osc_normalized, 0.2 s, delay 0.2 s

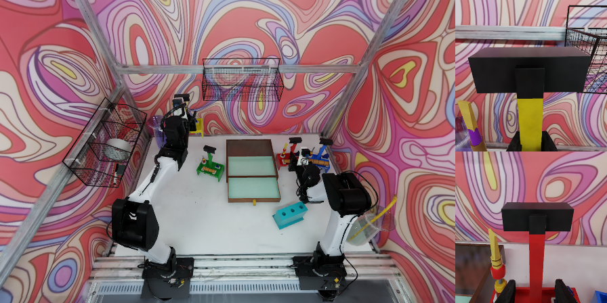R 483 -288 136, 100 5 0, 5 -100 0, 34. L 516 240 385, 100 5 0, 5 -100 1, 14. Camera -122 58 885, 64 0 -77, -1 -100 -1

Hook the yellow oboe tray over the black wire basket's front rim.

[0.000, 0.000, 0.000, 0.000, 0.000, 0.000, 0.26, -0.011, -0.144, 0.056, -0.003, 0.009, -0.016, 1.00]
